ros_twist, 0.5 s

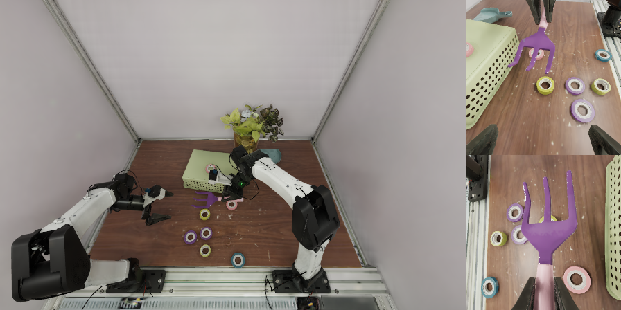R 274 -18 143, -20 58 -79, 95 -8 -29, 19. L 238 205 142, 13 -84 -52, -99 -16 0, 94. Camera -53 -65 796, 65 1 -76, 0 -100 -1

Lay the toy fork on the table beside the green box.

right_twist: {linear: {x: -0.020, y: 0.023, z: -0.008}, angular: {x: 0.05, y: 0.01, z: 0.13}}
right_gripper: {position: 0.000}
left_twist: {linear: {x: -0.001, y: -0.027, z: -0.013}, angular: {x: -0.01, y: -0.01, z: -0.01}}
left_gripper: {position: 0.095}
